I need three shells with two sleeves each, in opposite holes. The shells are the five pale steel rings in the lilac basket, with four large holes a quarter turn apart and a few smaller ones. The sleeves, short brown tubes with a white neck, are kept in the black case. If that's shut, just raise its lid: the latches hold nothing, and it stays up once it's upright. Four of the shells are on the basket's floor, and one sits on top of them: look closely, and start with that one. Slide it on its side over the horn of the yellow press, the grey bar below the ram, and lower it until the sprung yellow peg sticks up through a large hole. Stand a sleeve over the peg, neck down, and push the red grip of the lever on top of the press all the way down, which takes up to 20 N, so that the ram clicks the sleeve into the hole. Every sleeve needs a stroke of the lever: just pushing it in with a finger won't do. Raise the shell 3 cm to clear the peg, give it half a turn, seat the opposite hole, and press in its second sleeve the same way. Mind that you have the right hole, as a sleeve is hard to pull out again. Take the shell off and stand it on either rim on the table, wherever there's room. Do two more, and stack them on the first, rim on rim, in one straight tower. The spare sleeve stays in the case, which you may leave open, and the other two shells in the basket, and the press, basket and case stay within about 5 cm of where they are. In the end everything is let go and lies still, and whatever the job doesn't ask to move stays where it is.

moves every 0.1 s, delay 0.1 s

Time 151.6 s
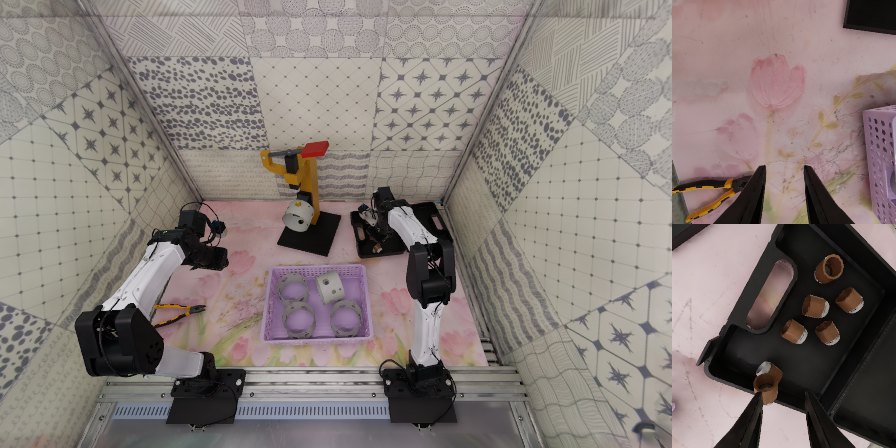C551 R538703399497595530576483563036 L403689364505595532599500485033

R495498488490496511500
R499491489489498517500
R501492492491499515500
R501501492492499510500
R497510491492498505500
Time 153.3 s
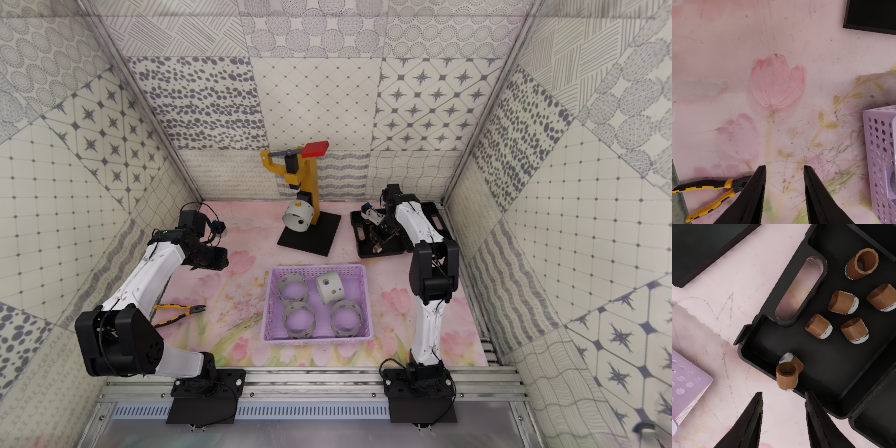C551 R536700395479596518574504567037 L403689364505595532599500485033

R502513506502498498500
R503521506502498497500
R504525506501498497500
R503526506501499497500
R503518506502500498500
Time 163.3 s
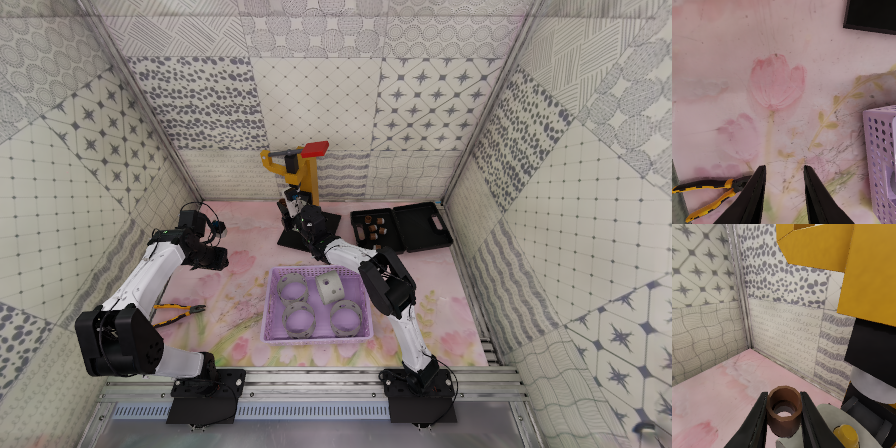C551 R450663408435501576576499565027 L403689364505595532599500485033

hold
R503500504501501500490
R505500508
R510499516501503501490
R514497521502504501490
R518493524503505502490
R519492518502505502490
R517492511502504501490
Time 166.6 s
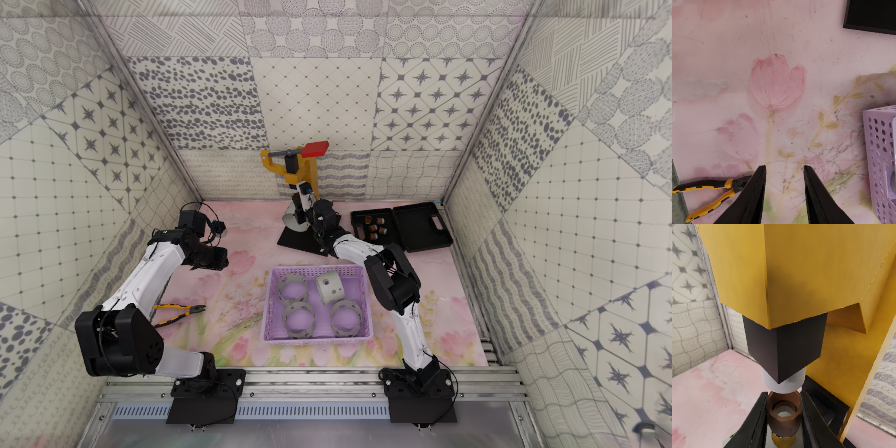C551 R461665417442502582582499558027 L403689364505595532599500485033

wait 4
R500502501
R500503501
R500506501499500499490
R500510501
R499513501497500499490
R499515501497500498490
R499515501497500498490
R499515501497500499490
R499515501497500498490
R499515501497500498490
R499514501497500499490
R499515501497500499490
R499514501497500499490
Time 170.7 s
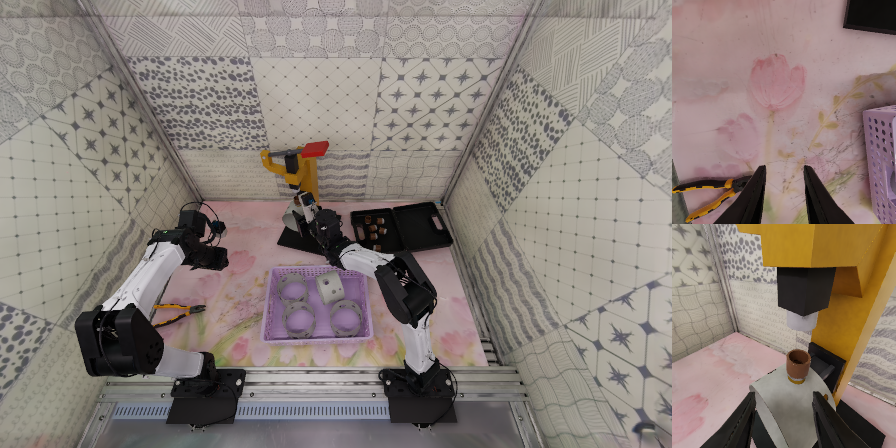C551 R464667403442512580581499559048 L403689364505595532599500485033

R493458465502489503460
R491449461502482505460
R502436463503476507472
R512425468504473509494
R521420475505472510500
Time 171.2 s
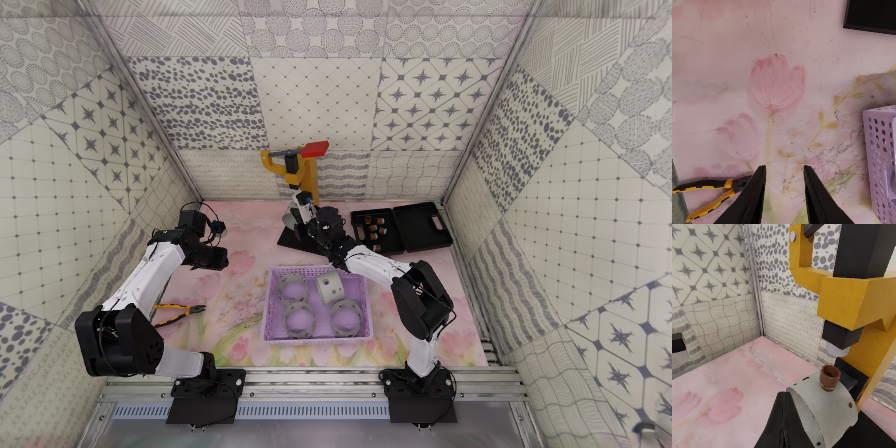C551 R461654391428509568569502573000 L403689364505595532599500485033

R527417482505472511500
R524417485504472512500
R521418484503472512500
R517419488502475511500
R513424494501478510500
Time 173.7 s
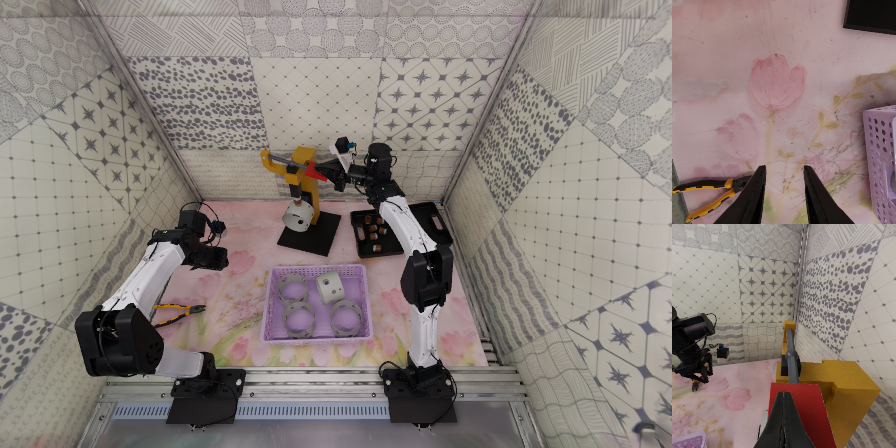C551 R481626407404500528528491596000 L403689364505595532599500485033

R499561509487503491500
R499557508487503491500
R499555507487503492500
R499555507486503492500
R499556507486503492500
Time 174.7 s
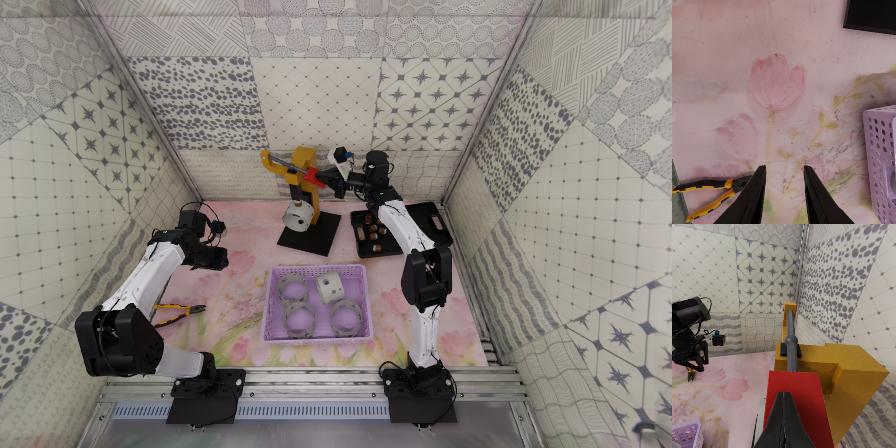C551 R481633407404503528528488595000 L403689364505595532599500485033

R499561507482503492500
R498561507481503492500
R498561507481503492500
R498561507481503492500
R498561507481503492500
R498562507481503492500
R498561507481503492500
R499562504475502490500
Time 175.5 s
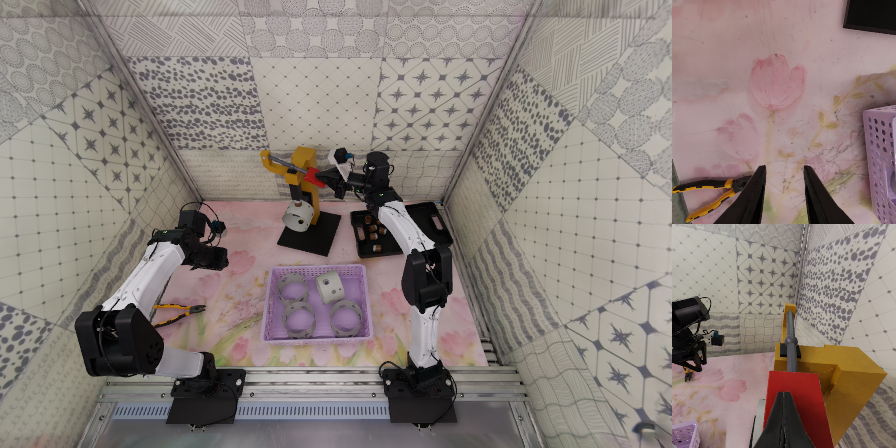C551 R481633407404502529528487595000 L403689364505595532599500485033

R500562501468502488500
R499537500470502491500
R499510500475502495500
R497484500486501503500
R497461500496501510500
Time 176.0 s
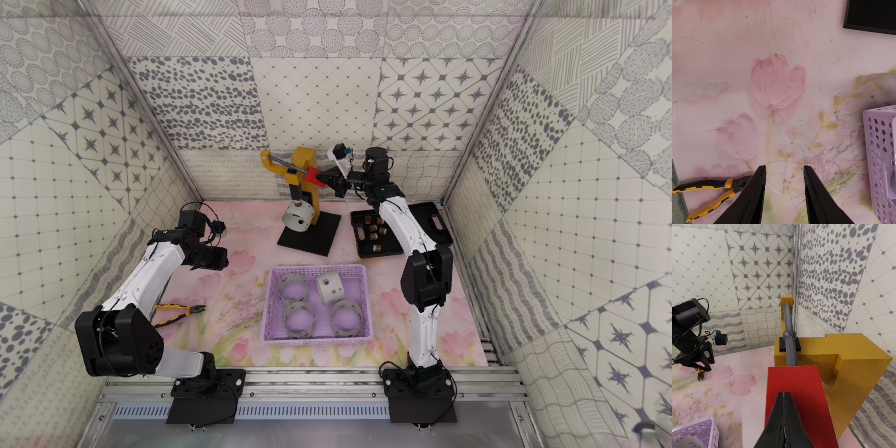C551 R482632407405510530530500595000 L403689364505595532599500485033

R498443497502501515500
R498427494507502518500
R495433482507503511500
R491445472505504502500
R489452459504506503540
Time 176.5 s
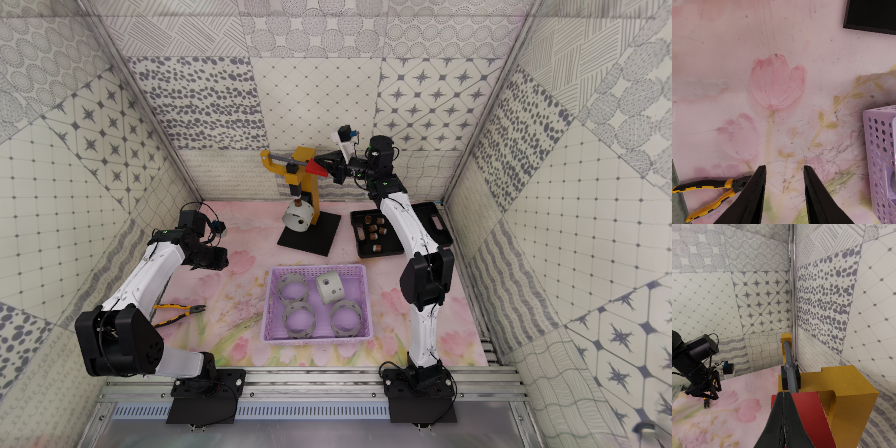C551 R481616407405498531531505595000 L403689364505595532599500485033

R490447449506508507540
R495457454504512513532
R498468468502515519507
R500490488496518522500
R501506501493519524500
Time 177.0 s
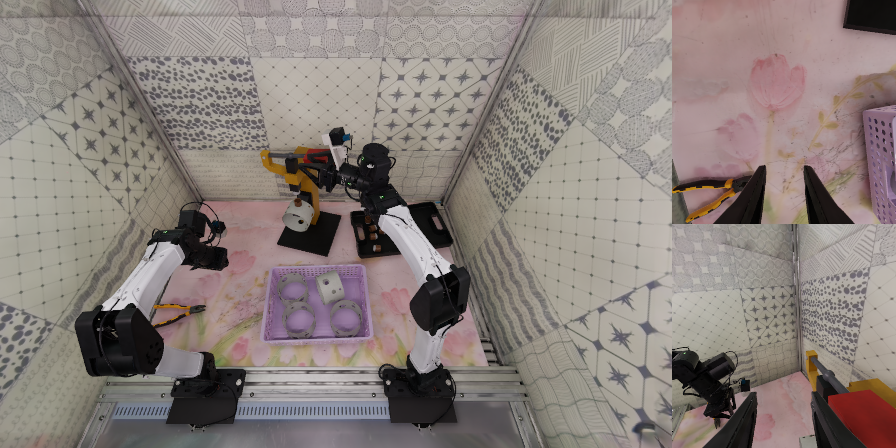C551 R475608391408491539538509592046 L403689364505595532599500485033

R502511505491520525500
R504507503493520526500
R507497499495521527500
R509491497497521528500
R511490496497521528500
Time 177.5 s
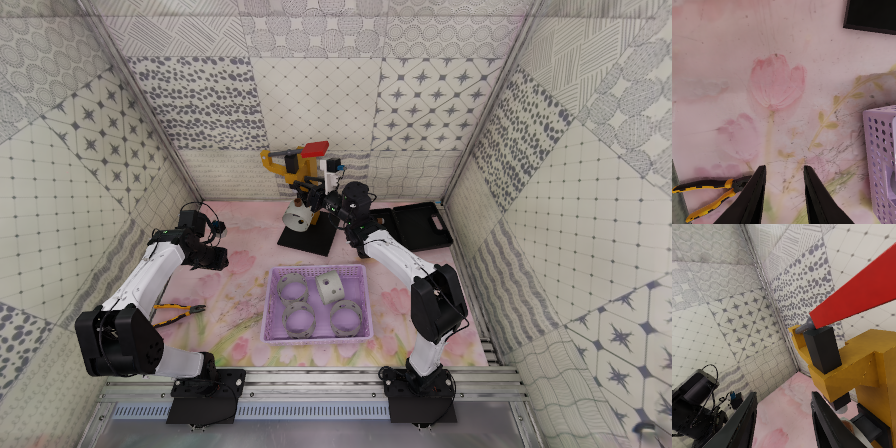C551 R470627394421484560552535578046 L403689364505595532599500485033

R511494497496521528500
R510500499495521528500
R508508501493521527500
R505520504491521525500
R504528506489521524500
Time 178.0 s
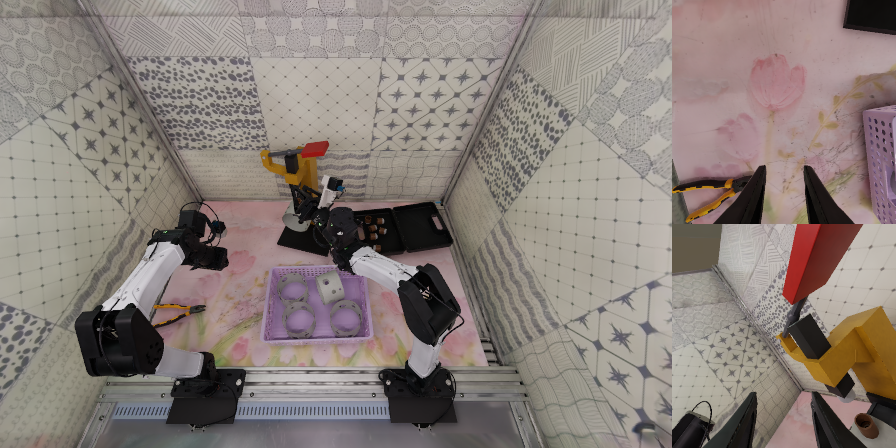C551 R468633393445472579555559559046 L403689364505595532599500485032

R504531505489521523500
R505530504489521523500
R505530503489520523500
R504530502489520523500
R503528502490520523500
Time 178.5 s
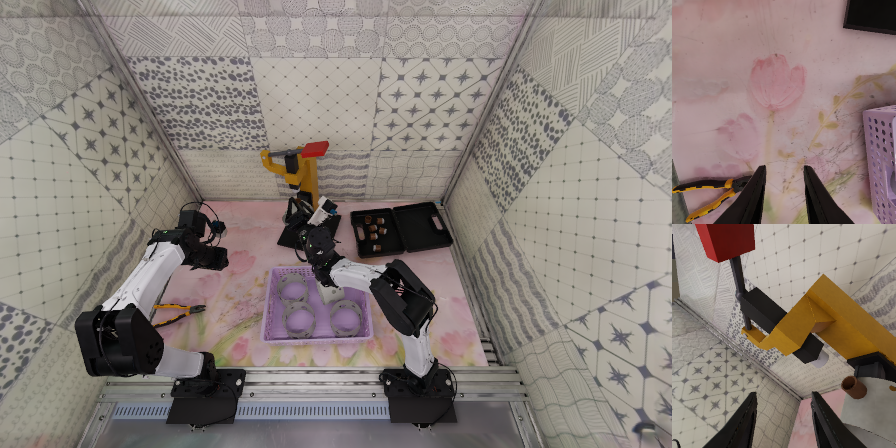C551 R464650394469478593550579536046 L403689364505595532599500485032

R501525502491520523500
R501523501491520523500
R500526501490520523500
R499529500489520522500
R498533500488519520500
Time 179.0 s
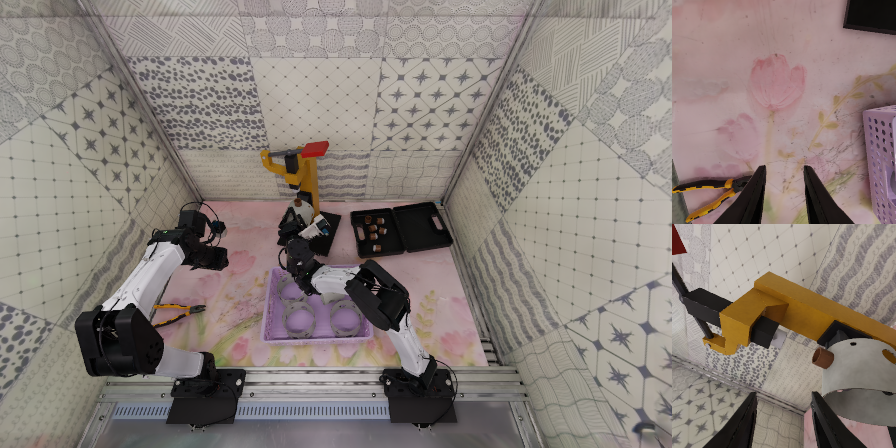C551 R461661395492484598536592518046 L403689364505595532599500485032

R501527499490515513500
R501527499490514510500
R501525499491513509500
R498524499491512508500
R498523497492509505500
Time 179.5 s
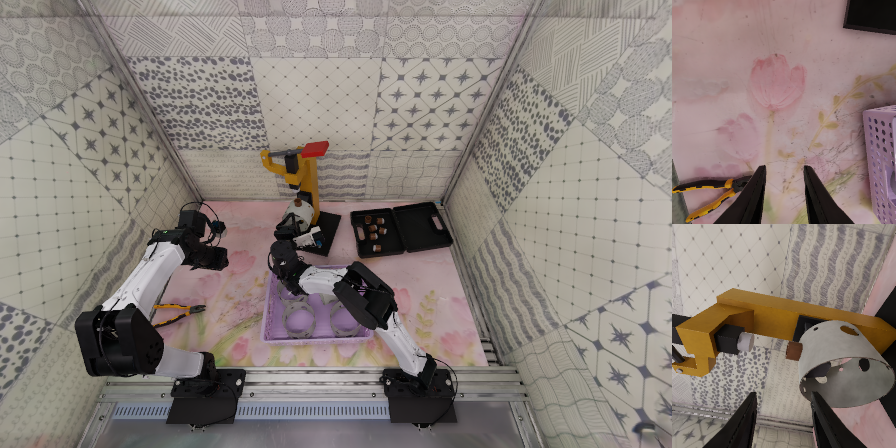C551 R460669396511495599519598503046 L403689364505595532599500485032

R497518499495507504500
R496513502497506503500
R495508505498505503500
R494506505499504502500
R495504505499504502500
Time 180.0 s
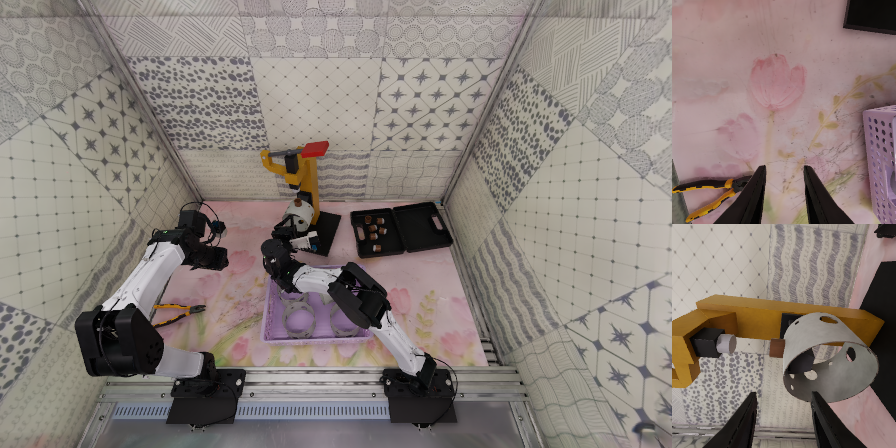C551 R458673397517500599511599498046 L403689364505595532599500485032

R495504505499504502500
R496505504499503501500
R499505502499503500500
R501505500499502498500
R501504500499502498500
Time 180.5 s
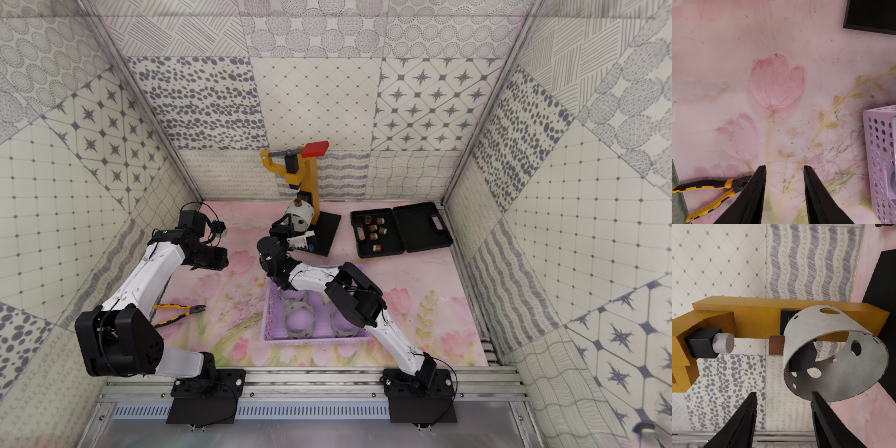C551 R456674399519500598506600499046 L403689364505595532599500485032

R501503500499502498500
R501503500499502498500
R501503500499502498500
R500502499
hold
hold
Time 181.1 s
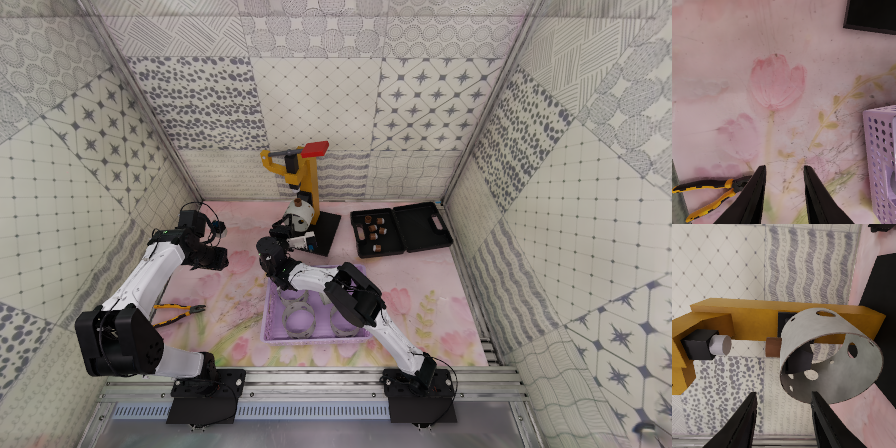C551 R457675399521500598507600498046 L403689364505595532599500485032

hold
hold
R499500501
R500499503
R502499508501501501500
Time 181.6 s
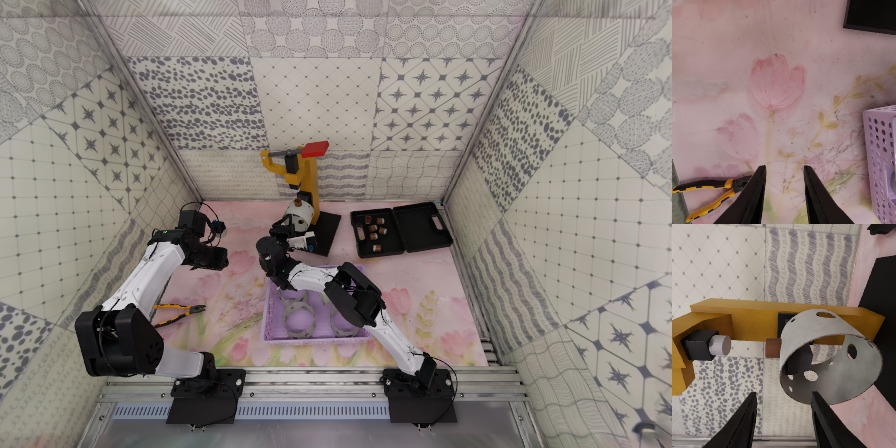C551 R457674399522500598508600498046 L403689364505595532599500485032

R504499512501502502500
R505499516502503502500
R507500516501503502500
R509500515501503502500
R510499514501503502500
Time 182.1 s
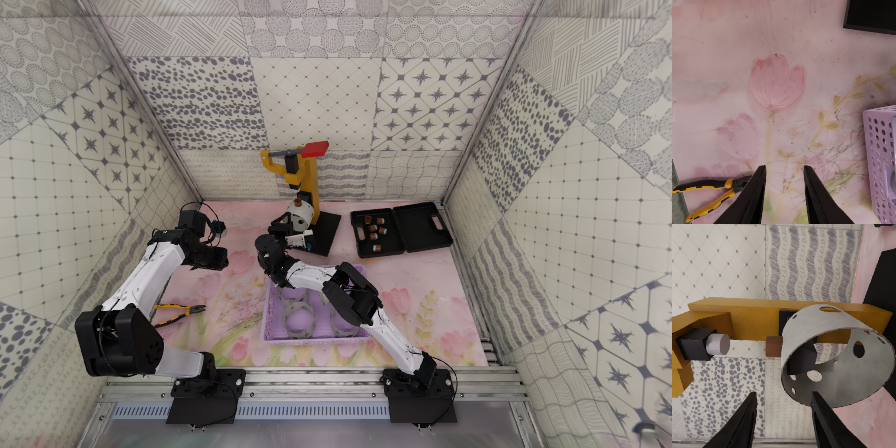C551 R456674401523499597506600499046 L403689364505595532599500485032

R508498512501502502500
R507499512501502502500
R507500513501502502500
R508500514501502502500
R508501512501502502500
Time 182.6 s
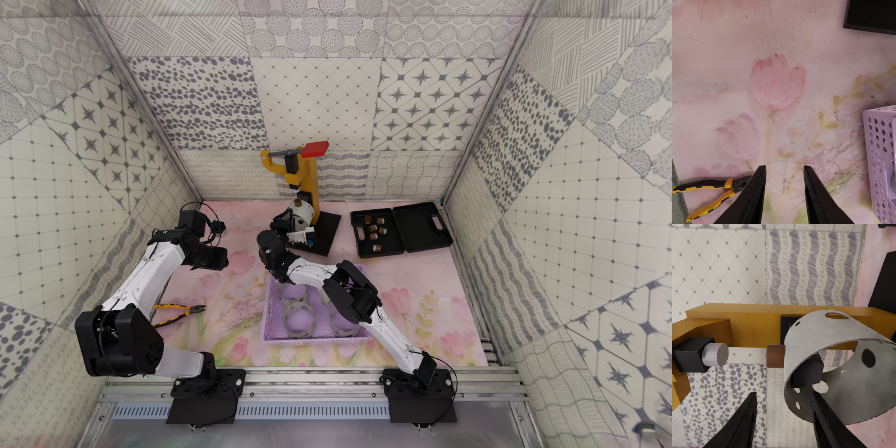C551 R457674405525499597504600500046 L403689364505595532599500485032

R507501509
R505500506
R504500505
R504500504
R504500504
R504500504
R503500503
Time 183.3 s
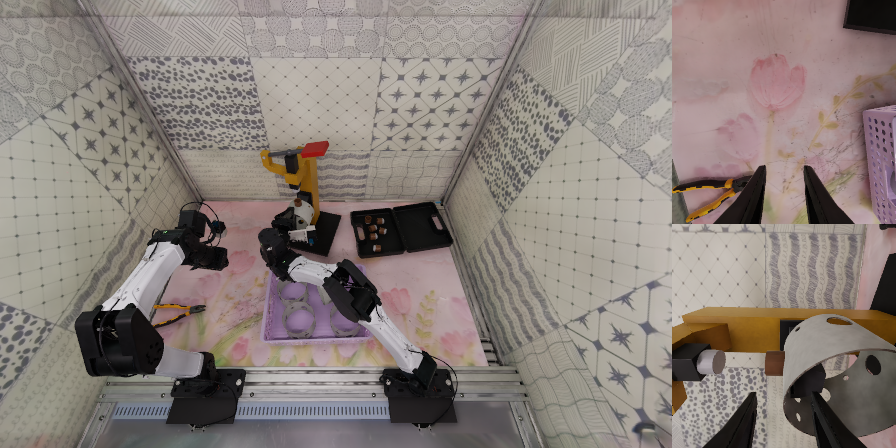C551 R458674407526498596504600501046 L403689364505595532599500485032

R502500502
hold
hold
hold
R499500500500500500460
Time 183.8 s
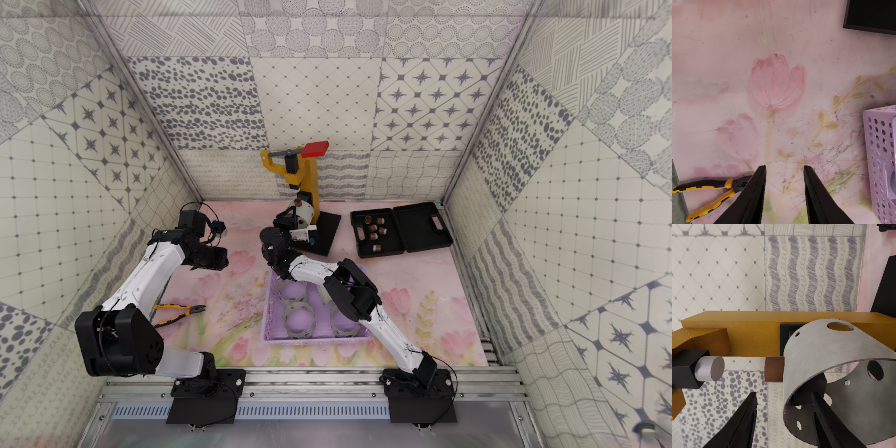C551 R459674408527498596503600501046 L403689364505595532599500485032

R499500499500500500460
R499500500500500500475
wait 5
R500498499499500498499
R500496500498500497499
R500478499499500498499
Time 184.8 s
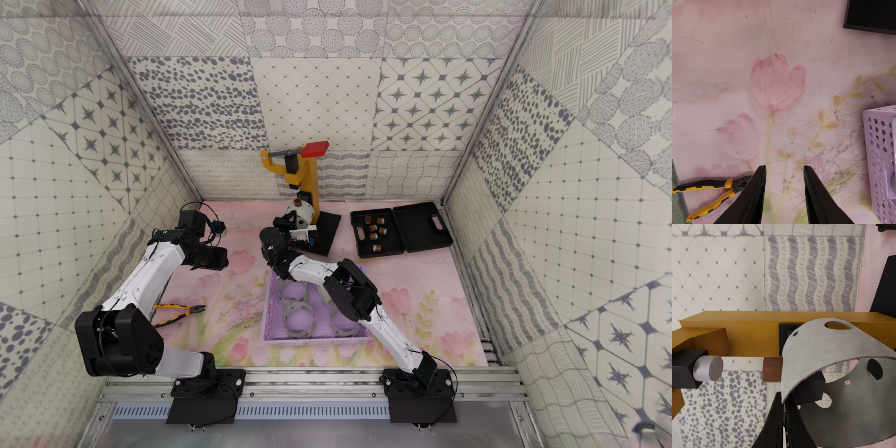C551 R459674408528499596503600501002 L403689364505595532599500485032

R500459499501500500499
R500461499
R500463499503498503499
R500469499503497503499
R501471499503497503499
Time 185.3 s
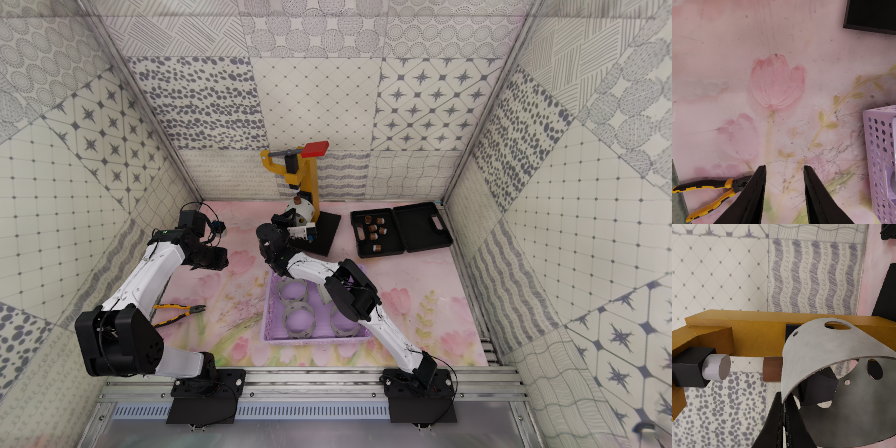C551 R459671408530500596506600498002 L403689364505595532599500485032

R501470499504497504499
R501469499504497505499
R501470499504497505499
R501473499504498504499
R501481499503499504499
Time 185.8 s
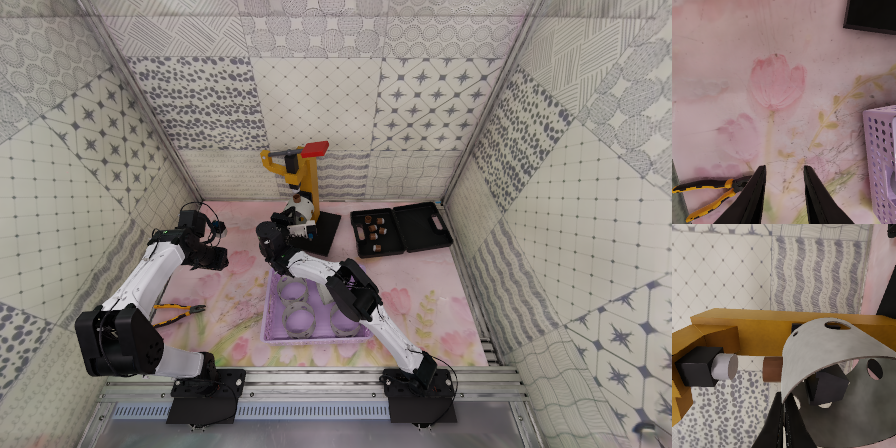C551 R459668408527499596505600499002 L403689364505595532599500485032

R502492499
R502499499
R502501500
R502501500
R502501500
R502501500
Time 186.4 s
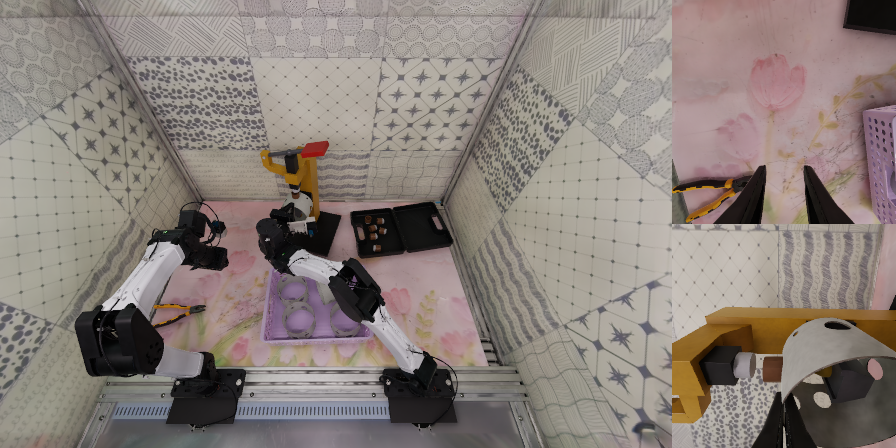C551 R458664408526498597504600501002 L403689364505595532599500485032

R501502500
R500503500
R500503500
R499504500
R499505500
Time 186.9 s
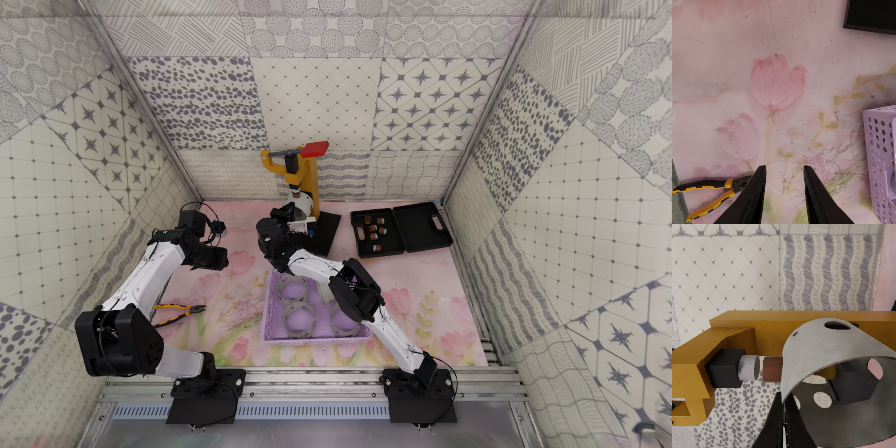C551 R459663408527498596502600502002 L403689364505595532599500485032

R499505500
R499505500
R499505500
R499505500
R499505500
R498507501496500490499
R497510501494500482499
R494512503491500475499
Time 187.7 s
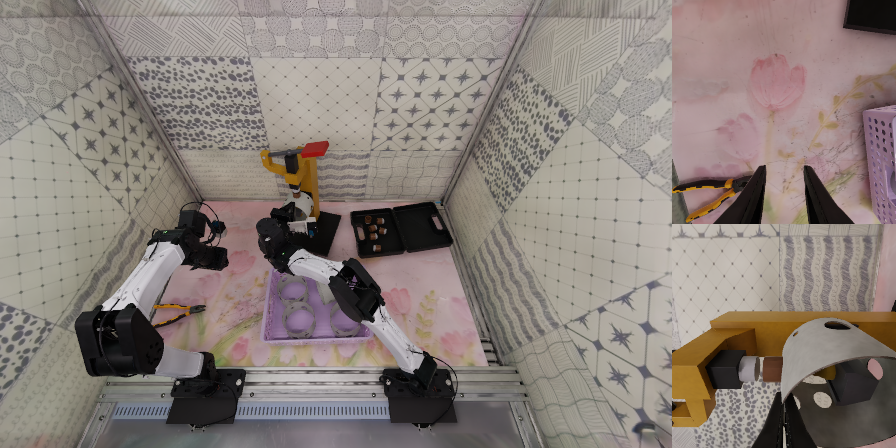C551 R459663407528498596504600501002 L403689364505595532599500485032

R490514504490500470499
R488515505489500468499
R487517504489500466499
R488517504488500465499
R489516503488500465499
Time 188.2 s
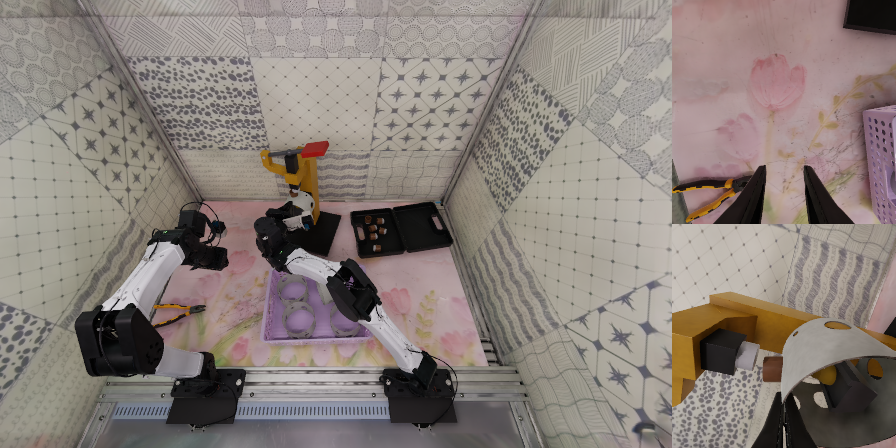C551 R457664409527498596531595494002 L403689364505595532599500485032

R488516502488500465499
R488516502488500465499
R487518501488500465499
R487520500488500465499
R487521499488499464499
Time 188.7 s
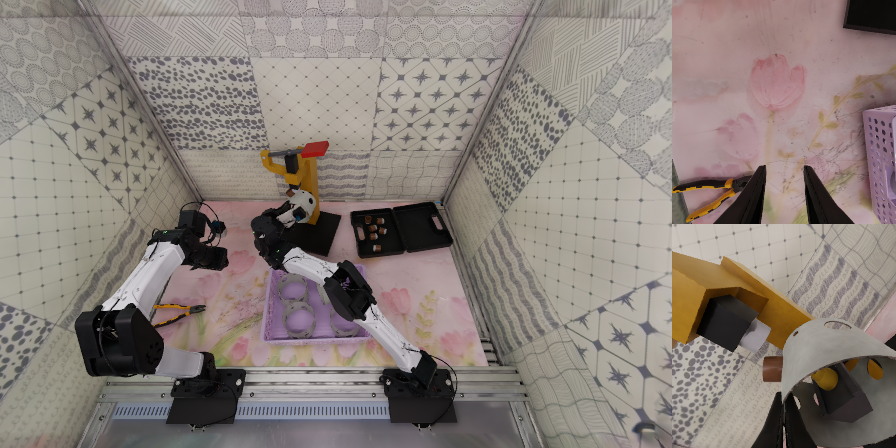C551 R454666411527498596559579485002 L403689364505595532599500485032

R486521499488499464499
R487520499488499465499
R487519499489499465499
R489520498489499465499
R489520498489500465499
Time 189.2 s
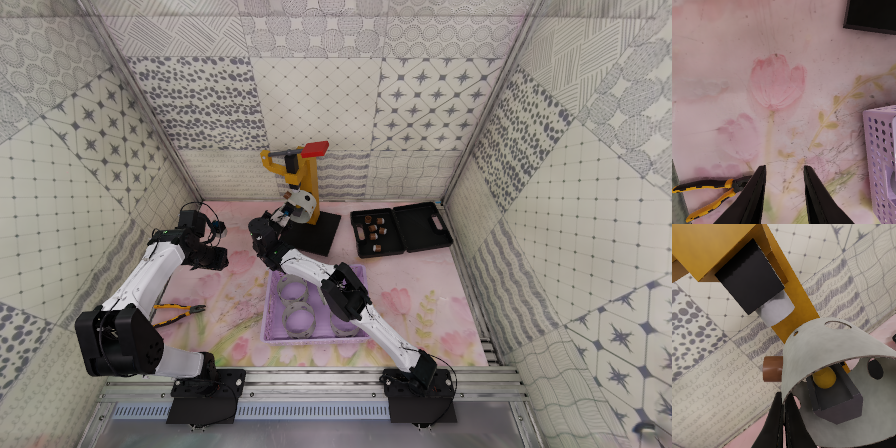C551 R452670412527499596582552478002 L403689364505595532599500485032

R490520498489500466499
R490519498489500467499
R492520497489499466499
R492520497489499466499
R493521497489499466499
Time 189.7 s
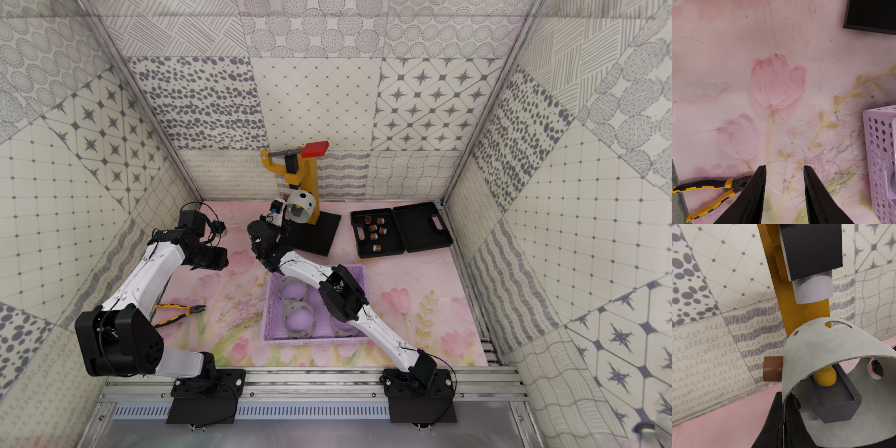C551 R450673413527499596595520474002 L403689364505595532599500485032

R493524497489499467499
R494525497490499467499
R495525496490499467499
R496526496490499467499
R497526496489500467499
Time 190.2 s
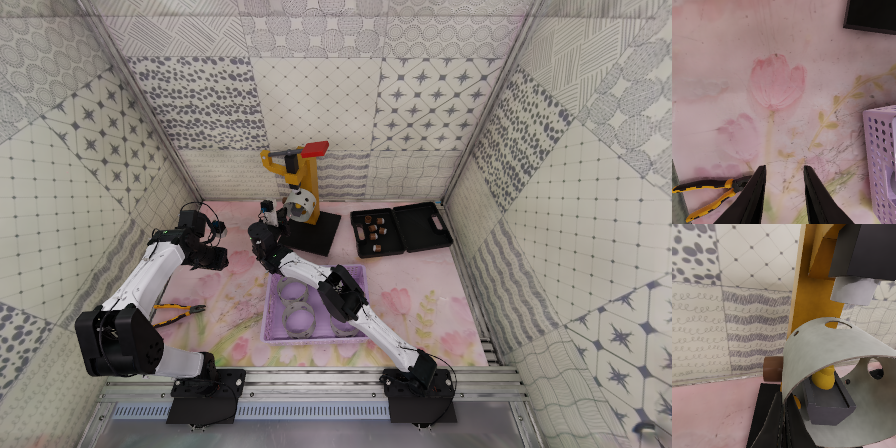C551 R450677413526500596595484474002 L403689364505595532599500485032

R498525495490500467499
R499524495490500467499
R500526495490499467499
R501522495490499468499
R502517495491500469499
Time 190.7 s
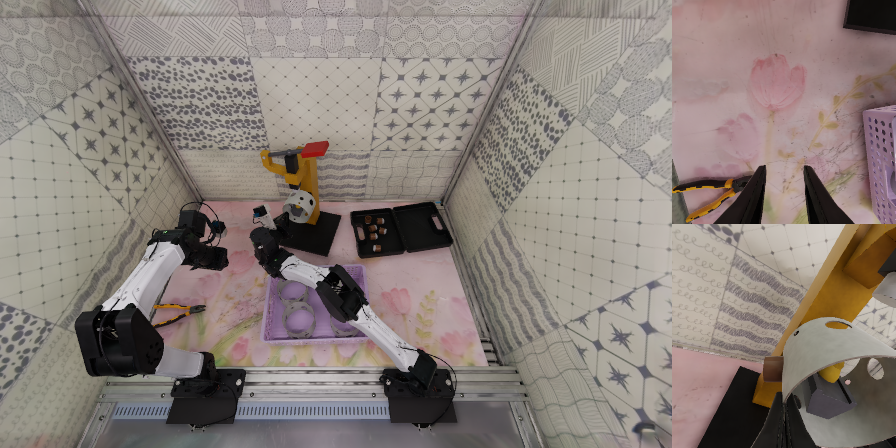C551 R451683412526501596583449478002 L403689364505595532599500485032

R504510496492500470499
R505505496492500471499
R507505496492500471499
R508501496492500471499
R509494496493500472499
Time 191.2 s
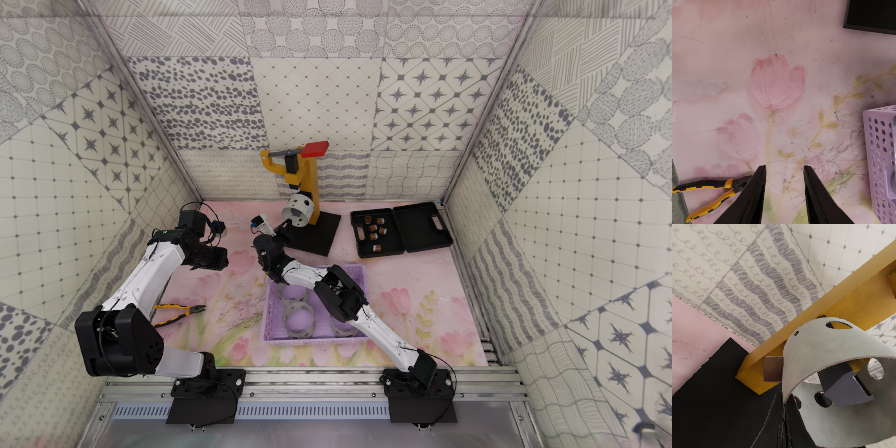C551 R453692410526503596558420487002 L403689364505595532599500485032

R510487496494499473499
R510481496495499474499
R510478496495499475499
R511478497496500476499
R509480498497500482499
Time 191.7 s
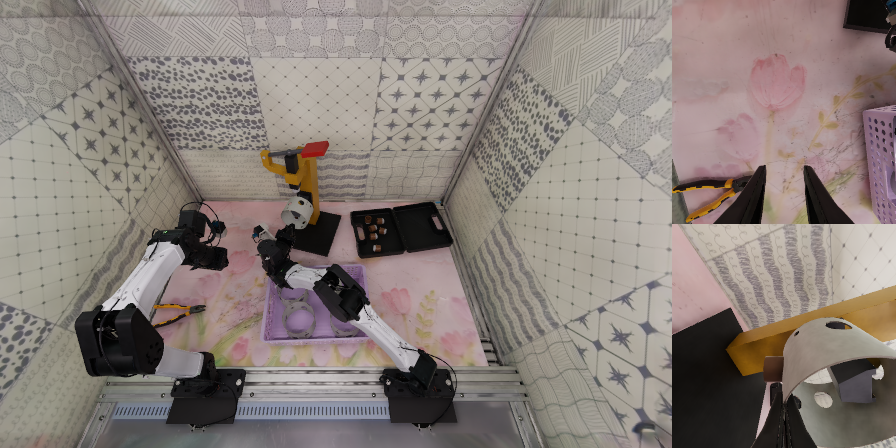C551 R456695408527504596527404496002 L403689364505595532599500485032

R509482499498500485499
R510481500498500488499
R512479500498500489499
R513477500499500489499
R510475500500500493499
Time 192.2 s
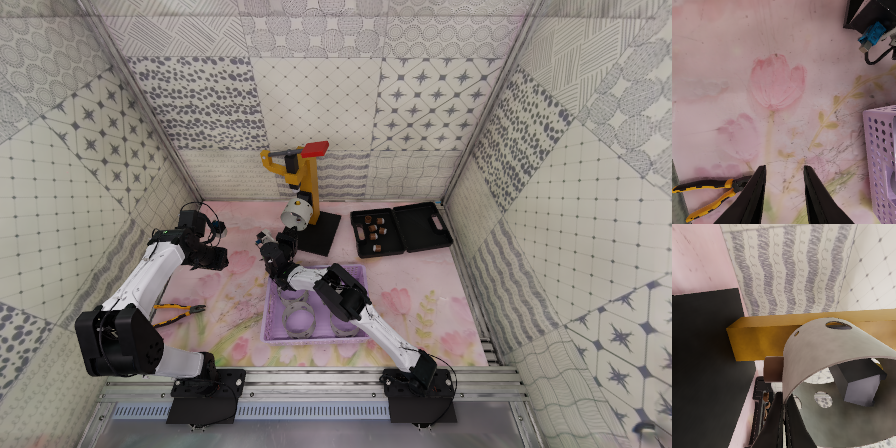C551 R459698407527505596504400504002 L403689364505595532599500485032

R507475501501500497499
R504476501
R504477501
R503478501503500502499
R503478501503500502499
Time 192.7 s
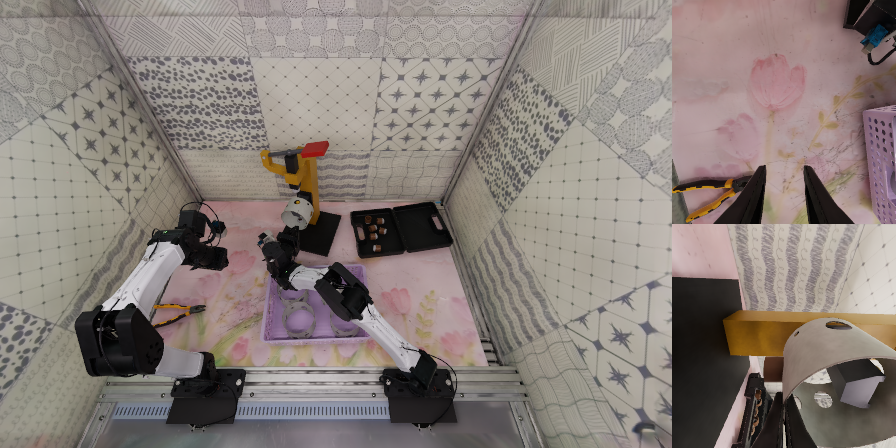C551 R460697407527505596498400506002 L403689364505595532599500485032

R503479501503500503499
R503484501502500503499
R502493501
hold
R499508500
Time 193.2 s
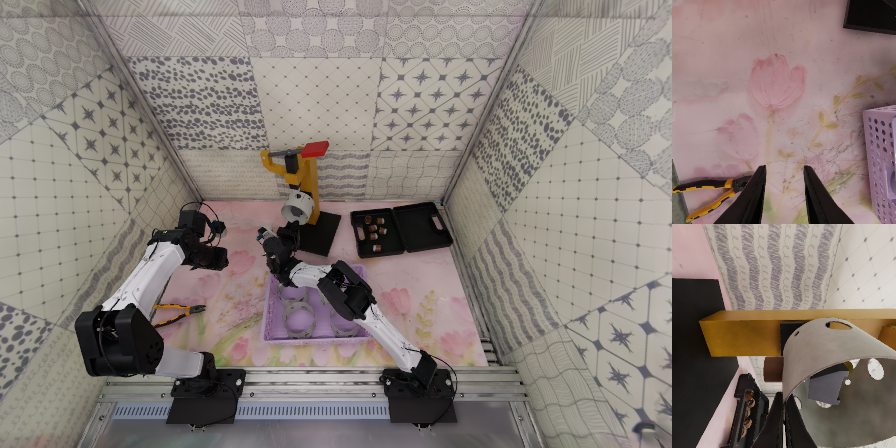C551 R461689407528502596501400502002 L403689364505595532599500485032

R498509499
R498509499
R499508499
R499508499
R499507499
R499506500
R498505500
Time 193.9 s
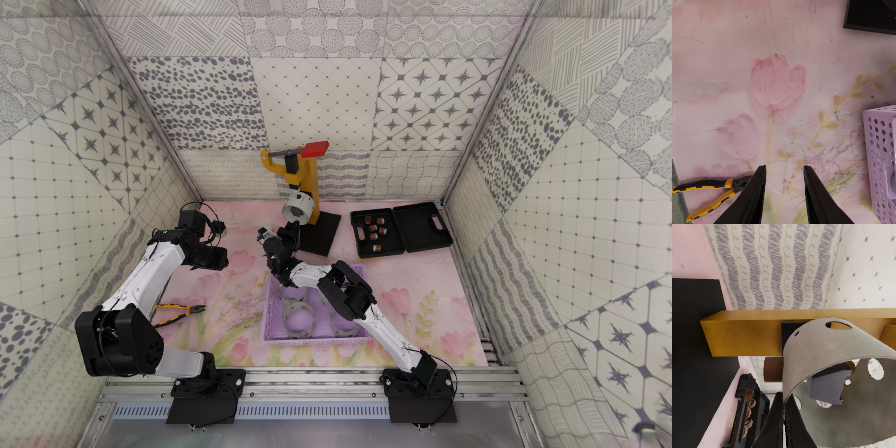C551 R461690407527503596501400502002 L403689364505595532599500485032

R499505500
R499505500
R499505500
R499505500
R499505500
R499504500
R500504500
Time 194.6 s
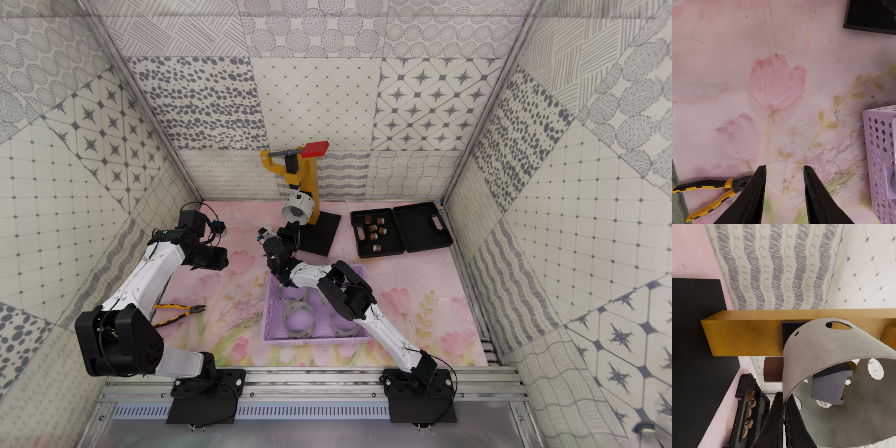C551 R461690407527503596501400503002 L403689364505595532599500485032

R499504500
R500502501
hold
R500498500
R499497500
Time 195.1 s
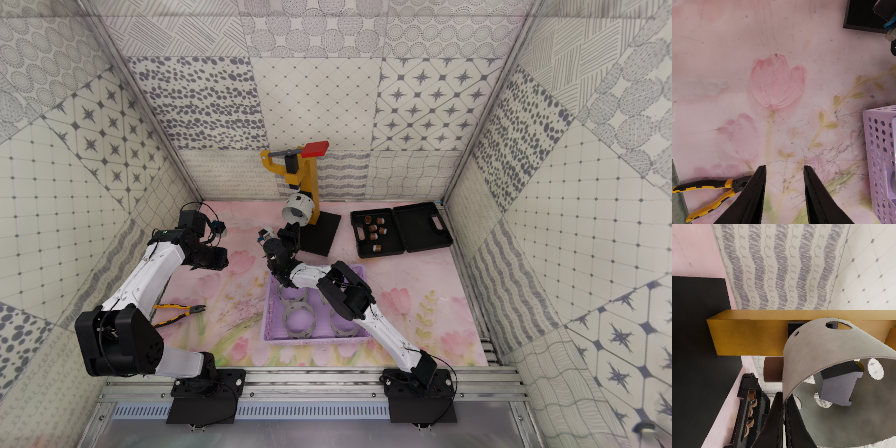C551 R461692407527503596500400504002 L403689364505595532599500485032

R500496500
R500496501502500501499
R499496501
R499500500503500501499
R498504501503499501499
R499510501
R499512501
